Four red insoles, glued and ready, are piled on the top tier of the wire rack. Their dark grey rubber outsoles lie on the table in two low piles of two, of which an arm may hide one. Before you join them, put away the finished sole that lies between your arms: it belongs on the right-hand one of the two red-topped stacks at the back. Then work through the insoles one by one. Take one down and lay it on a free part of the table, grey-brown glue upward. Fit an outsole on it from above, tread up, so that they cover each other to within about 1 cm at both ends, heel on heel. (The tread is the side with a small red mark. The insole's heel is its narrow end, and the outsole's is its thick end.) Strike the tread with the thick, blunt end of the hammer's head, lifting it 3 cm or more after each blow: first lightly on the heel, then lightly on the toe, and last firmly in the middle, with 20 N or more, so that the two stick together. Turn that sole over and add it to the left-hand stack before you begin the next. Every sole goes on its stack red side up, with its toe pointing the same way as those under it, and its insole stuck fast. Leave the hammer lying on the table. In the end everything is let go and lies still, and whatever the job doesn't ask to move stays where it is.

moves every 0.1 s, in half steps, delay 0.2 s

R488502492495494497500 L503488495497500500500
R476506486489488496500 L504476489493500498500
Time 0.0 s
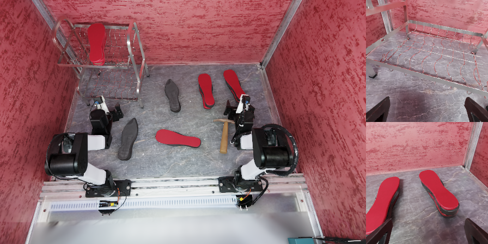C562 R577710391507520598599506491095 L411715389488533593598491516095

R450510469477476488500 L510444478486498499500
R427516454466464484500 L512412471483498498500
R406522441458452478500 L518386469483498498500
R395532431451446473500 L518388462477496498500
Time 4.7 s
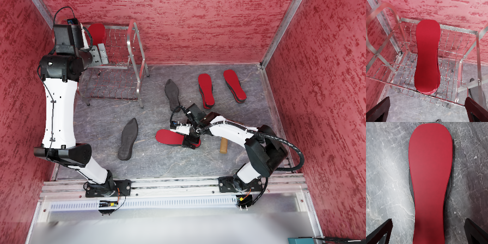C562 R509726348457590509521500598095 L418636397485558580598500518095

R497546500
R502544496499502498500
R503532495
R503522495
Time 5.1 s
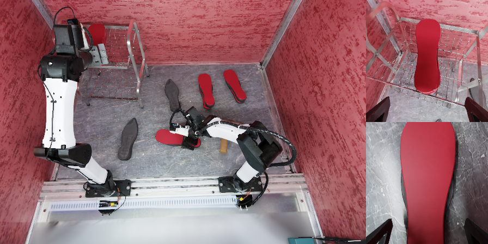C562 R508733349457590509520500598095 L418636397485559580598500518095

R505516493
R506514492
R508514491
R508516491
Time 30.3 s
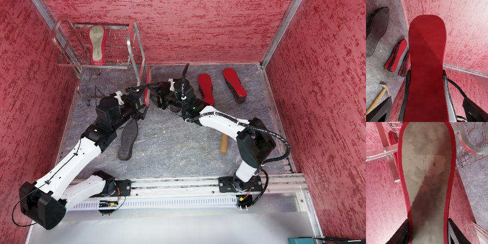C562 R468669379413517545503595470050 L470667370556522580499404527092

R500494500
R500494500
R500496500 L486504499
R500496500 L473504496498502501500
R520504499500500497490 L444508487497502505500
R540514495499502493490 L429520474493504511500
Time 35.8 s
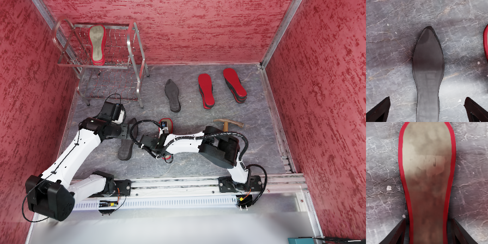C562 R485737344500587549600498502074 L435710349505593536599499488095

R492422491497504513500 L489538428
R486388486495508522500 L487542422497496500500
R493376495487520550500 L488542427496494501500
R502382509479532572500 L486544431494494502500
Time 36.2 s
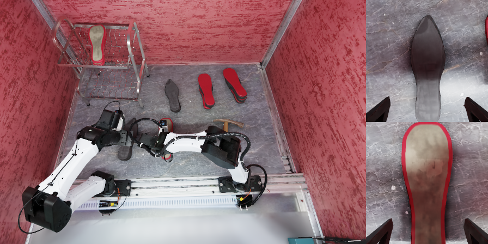C562 R485731344500587549600499502094 L434714342507592538599498486095

R515404518472536588500 L487546443494494502500
R516422528469538597500 L487548453497494503500
R502426527471530602500 L487548469497494503500
R488414526475522610500 L490548479497494503500
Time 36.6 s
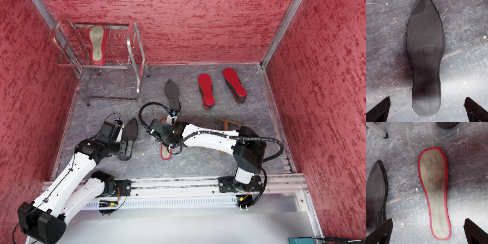C562 R488711346477586545594532487094 L434719333508592539599498486095

R483398530483514616500 L492544494497494503500
R483382533489508621500 L496542501498494501500
R486376533497500618500 L497538503
R489370533504492614500 L497538503
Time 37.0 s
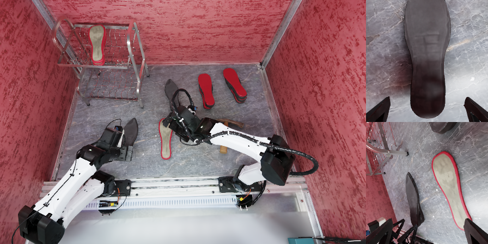C562 R493700352445572542565569467094 L433725330507592538599498486095

R489378527511486600500 L496532501
R491384523518482587500 L493530498498494501500
R488402510518480566500 L493522498
R491418505517482551500 L495516497
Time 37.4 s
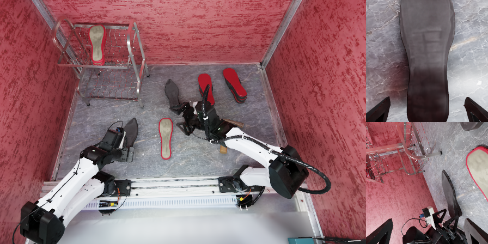C562 R496689359420540545524590464094 L433730330507592537599498486095

R489442496513484534500 L495512497
R489466493508488522500 L493510495
R491482492506490513500 L492512494
R493492495503492510500 L494512492
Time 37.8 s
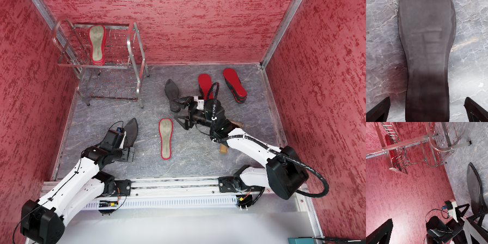C562 R496679361412519543506595470094 L433731331507592538599498486095

R495496497504494507500 L493510495
R496498495502494506500 L496504498
R497498497502496506500
R499494498504498505500
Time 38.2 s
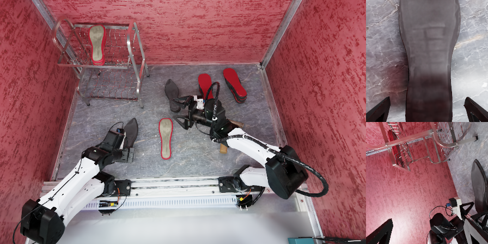C562 R495678360410516541504595470094 L433732330506593537599499487095

R498492501
R498494501
hold
hold
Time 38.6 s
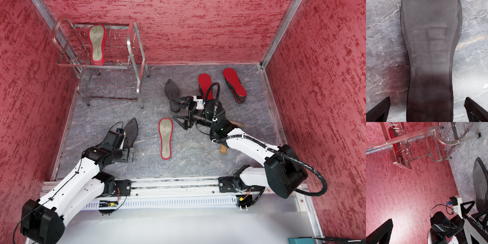C562 R495677360410514540502596472094 L433732330505593537599499488095

hold
hold
L500500500500502500460
L500500500500502500460
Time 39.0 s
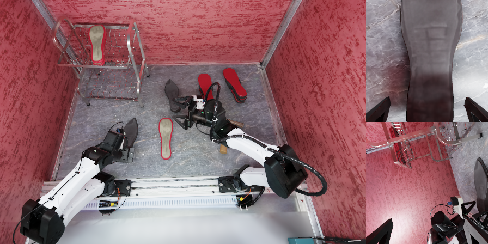C562 R495677360409513540502596472094 L433732330505593537599499488095

L500500500500502500460
L500500500500500500479
L499500498500500500485
L499500498500500500486
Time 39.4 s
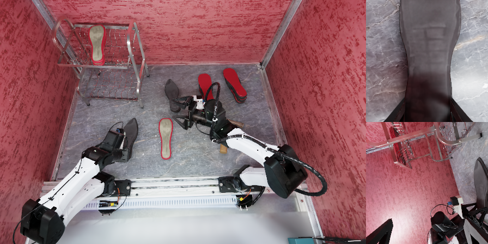C562 R495677360409513540502596472094 L433732330506593537599499488051

L499500498500500500486
L499502498500500500486
hold
hold
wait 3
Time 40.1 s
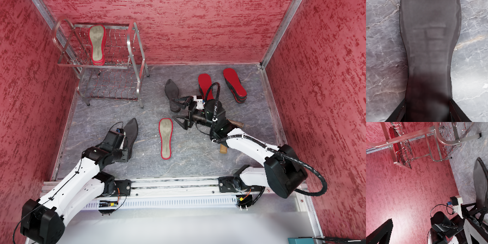C562 R495677360410514540502596472094 L433732330506593537599499488050

hold
L499482493497498500490
L498460488494494499490
L515410487503476479490
L534366490514460457490
L567344496528454427490
L591348494530456408490
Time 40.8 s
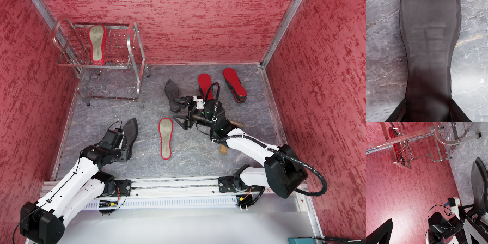C562 R495677360410514540502596471094 L433727329506593537600496494050

L599370485515464393490
L602378485504470387490
L599368503496476380490
L603348518498482374490
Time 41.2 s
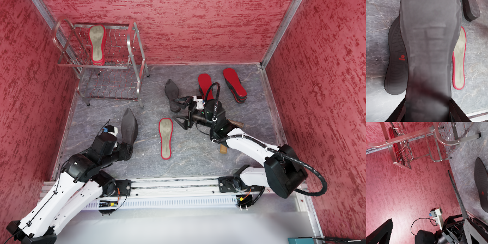C562 R495677360410514540502596471094 L445707327534577553590456507050

L602334537498490374490
L598324548503496375490
L592340556502506387490
L587358557502516399490
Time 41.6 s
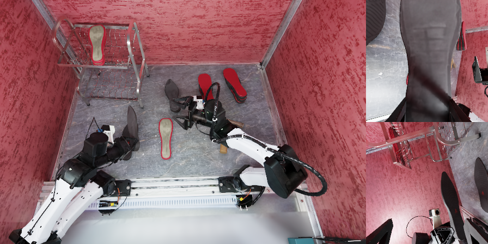C562 R495677360410514540502596472094 L456693330561554558553418522050

L576380551503520419490
L567388540507522434490
L552400524513520450490
L538416515513516463490
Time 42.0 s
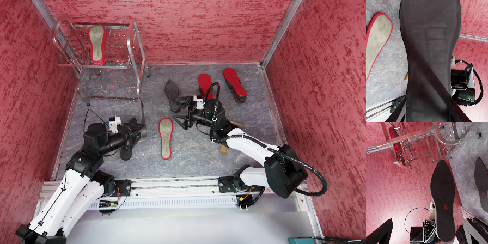C562 R495677360410514540502596472095 L467683340577531556515406531050

L525430505515512474490
L517442499516510482490
L513444494517508486490
L512450495515508487490
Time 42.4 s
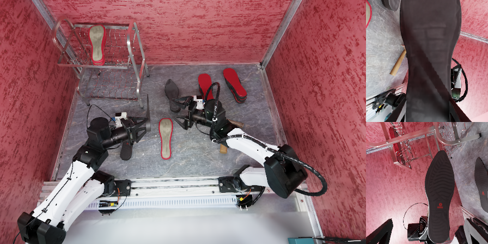C562 R495677360410514540502596472095 L471679344583522552504406534050

L510454494514506488490
L510454494515506490490
L509460495514506491490
L505466496512504493490
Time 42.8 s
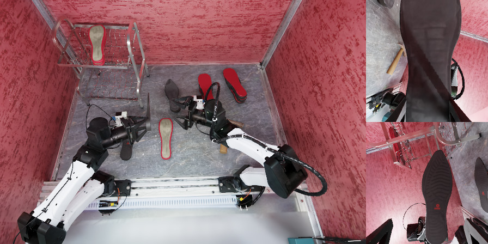C562 R495677360410514540502596472095 L472678344583519552501405532050

L505472496509504495490
L503480497506502498490
L502488499
L500490500
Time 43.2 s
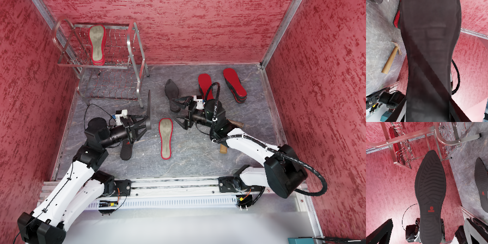C562 R495677360410514540502596472095 L473674344585514551499404528050

L500492500
L500494500
hold
hold
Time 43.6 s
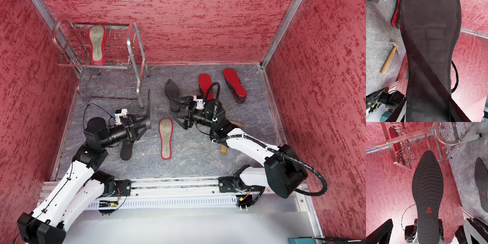C562 R495677360410514540502596472095 L473673344585513551498404527050

L500504500
L500506500
L500506500
L500506500
L500506500
L500506500
L500504500
L500504500
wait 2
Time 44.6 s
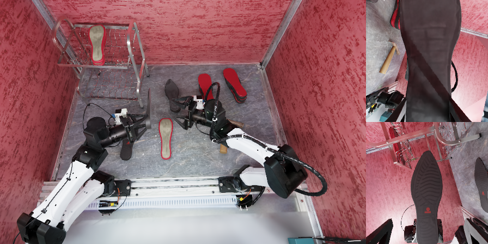C562 R495677360410514540502596472095 L473672344585513551498404527050

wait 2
R484498490
R468496480497500500500
R441488466
R424484462
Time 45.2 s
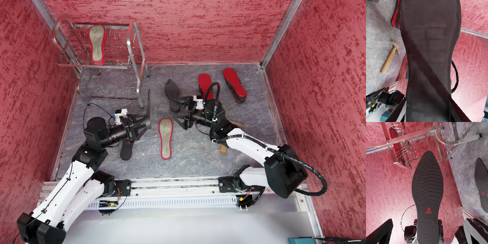C562 R494677359409514540502596472095 L473673344585513551499404527050

R426490474496506501500
R435500491493508501500
R448510510492510499500
R453508516494510499500
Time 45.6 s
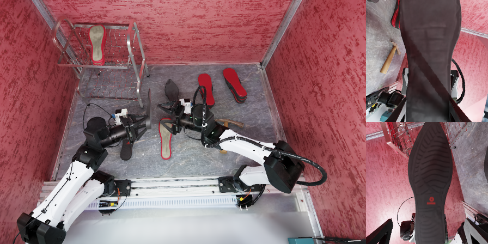C562 R481674351408513536503596473095 L473673344585513551499404527050

R460502515496508501500
R465500508497504503500
R480498507498504504500
R491496505498504504500
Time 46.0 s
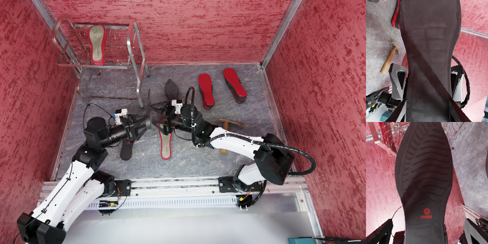C562 R473676353409516538505596471095 L473673344585513551499404527050

R497494503
R498492501
R498492501
R497492500
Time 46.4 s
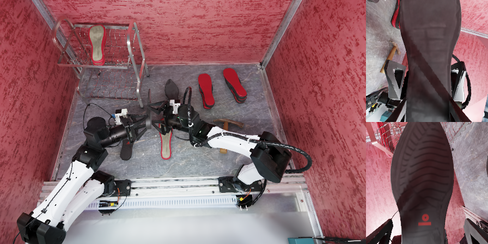C562 R471677354410517540505596471095 L473673344585513551499404527050

R497494500
R499496498
hold
hold
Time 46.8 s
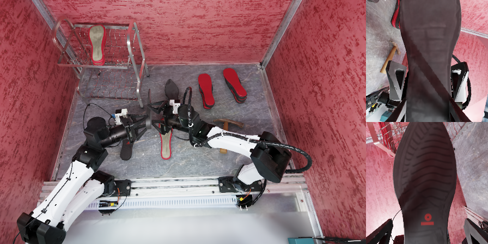C562 R471676354410515540503596471095 L473673344585513551499404527050

hold
hold
R500502500500500500460
R500502500499500498460
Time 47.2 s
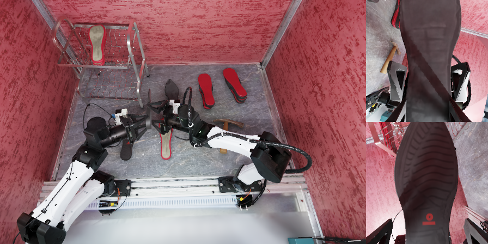C562 R471675354410515540503596471095 L473673344585513551499404527050

R500502500499500498460
R500504500499500498472
R500504500499500498474
R500504500499500498474
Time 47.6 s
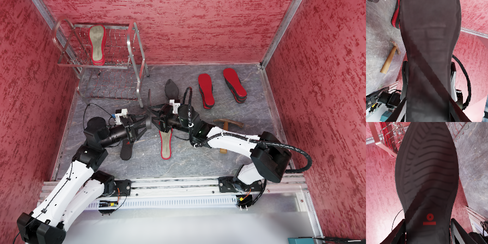C562 R471675354410515540502596471058 L473673344585513551499404527050

R500504500499500498475
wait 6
L500500500500500500540
L500500500500500500540
L500500500500500500533
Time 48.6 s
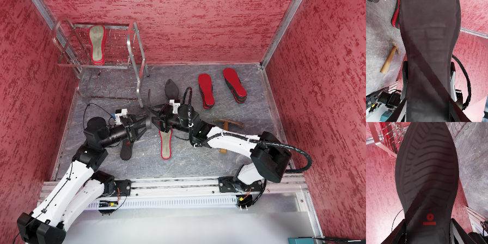C562 R471676354410515540503595470058 L473673344585513551499404527056

R500488500 L500502500500500500509
R500482500505500506490 L500502500500500500505
R500482500505500506490
R500482500505500506490
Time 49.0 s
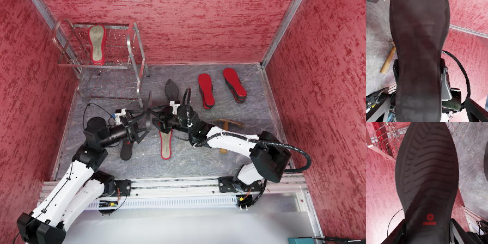C562 R471678354410519540505595468058 L473672344585513551499404527094

R500482500505498506490
R500486500504500505490 L490504498
R502490499 L479504497
R523508499499502493490 L460506489498504501500
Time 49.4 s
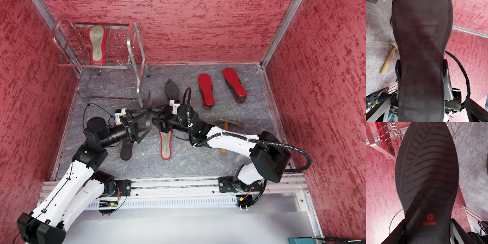C562 R471677354410517540504595469058 L473672344585513551499404526094

R545526501497504484490 L445510484495506504500
R560568491496506451490 L437526477495508509500
R570610483494510419490 L436534470497512515500
R560636476495508395490 L444560479501516526500
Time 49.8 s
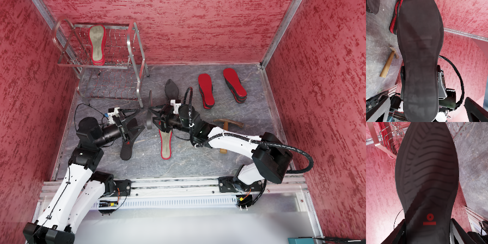C562 R473676354410517541505595470058 L465671345583511555498403523094

R552640472499504383490 L451582489503518534500
R548632467502496381490 L462606498504524539500
R552636472505492378490 L464618504503526541500
R561640473507486374490 L465614505509530539500
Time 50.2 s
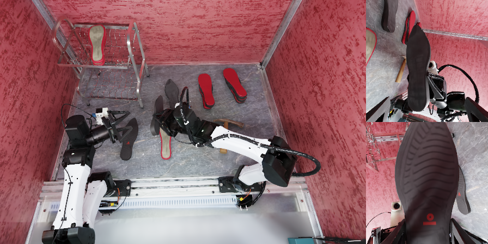C562 R478686351425549544540587471058 L453677346580521556512403519094

R566634473510482375490 L468606506514532535500
R562620474512476380490 L468596506516534528500
R560608476513474385490 L470590504516534523500
R550598482513474400490 L474570503516530516500
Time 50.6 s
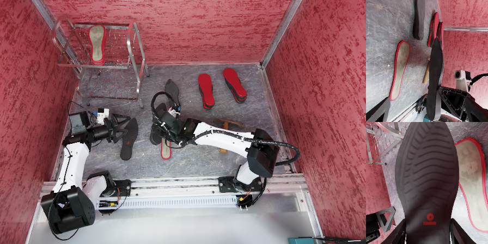C562 R478702347454578542579558480057 L446697351580538547534408517094

R538590486515476415490 L482558500515526508500
R542590491510482431490 L491538495510520502500
R545590494508486444490 L494524492506516498500
R560578494504492452490 L499510490501510494500
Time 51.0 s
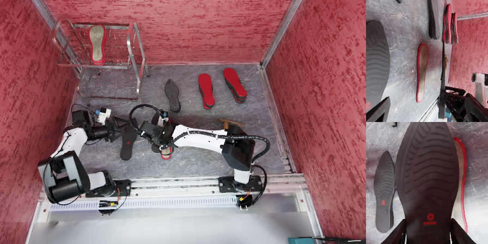C562 R477716343480588543597524495057 L441710354581544539546411506095

R569566492501496457490 L503500487498504491500
R566550492500500463490 L506498482494502490500
R557538494500500469490 L507496481491500489500
R553532495500500472490 L507496481490500488500
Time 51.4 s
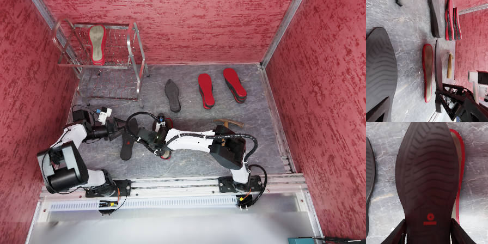C562 R479724343490589544599512500057 L439713355581545537549413499095

R551530496500500472490 L507496481488498486500
R551530496500500472490 L507496484490498488500
R551528496500500472490 L507498486492500491500
R549526493499500474490 L507500489492500494500
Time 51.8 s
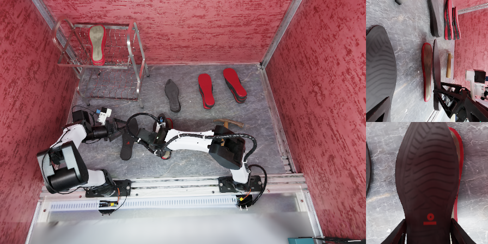C562 R479725343491589544599510500057 L439712354582544537547412499095

R539518494499500480490 L504502492495500497500
R525508495498500488490 L502504496
R513502497498500494490 L500504497
R506500498 L500504500
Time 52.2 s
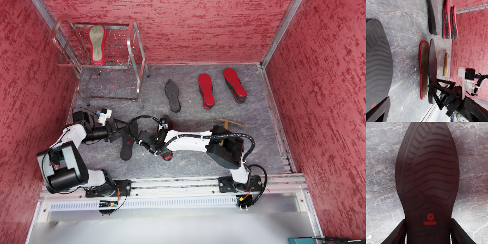C562 R485728342499590544600501500057 L440712353584542535545410502095

L500504500
hold
hold
hold
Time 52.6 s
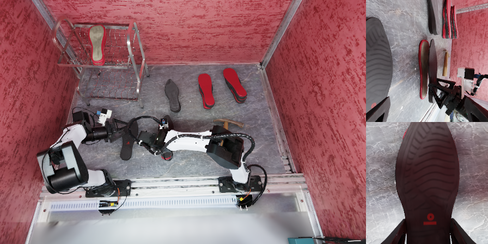C562 R486728342501590544600499500057 L440712353584542535544410502095

R488508505501502504490
R481516508502504506490
R481522508501504504490
R482522510501506504490
R488516507501504504490
R493510504501504504490
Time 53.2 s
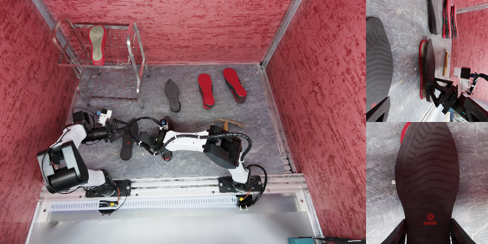C562 R486732342503590544600497500057 L440712353584542535544410502095

R491506502501504504490
R493506501501504504490
R494504502501504504490
R494504502501504504490
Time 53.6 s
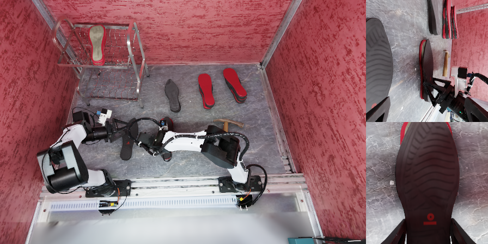C562 R485733342503590544600497500057 L440712353584542535544410502095

R494504502
R494504502
R496504501
R497504500
hold
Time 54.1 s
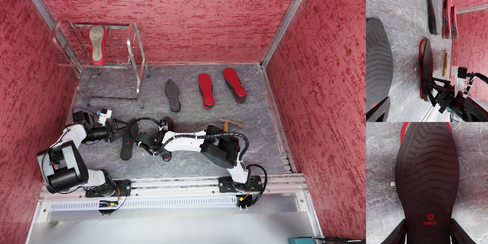C562 R485733343503590544600498499057 L440712353584542535544410502095

hold
hold
hold
R502502499497500500539
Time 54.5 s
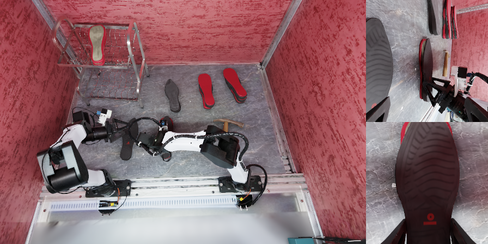C562 R484733343502589545600499498057 L440712353584542535544410502095

R502502499497500500539
R502502499497500500529
R500502497
R500502497
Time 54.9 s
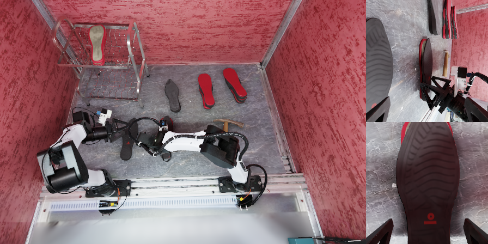C562 R484733343502589545600499498094 L440712353584542535544410502095

R500502497
R500500497
R502482499
R502462499499500498500
R502428496
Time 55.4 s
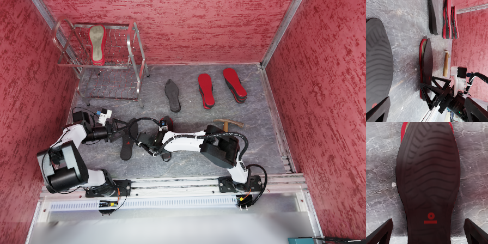C562 R484734343502590544600499498094 L440712353583542535545411502095

R499394496503498503500
R548390501502502506500
R602394506504506507500
R651418512502508506500
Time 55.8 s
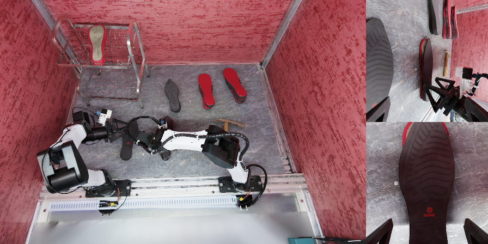C562 R485728342503590543600497498094 L440712353583542535545411502095

R670442519501510502500
R667460519502506499500
R660466517502504499500
R656466515504502499500
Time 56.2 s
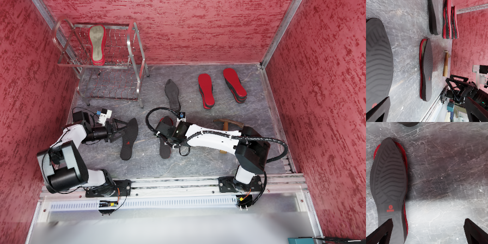C562 R508717344504590543600500491094 L440712353583542535545411502095

R655466517507500502500
R645466517508500501500
R639470517509498498500
R614474514507496496500
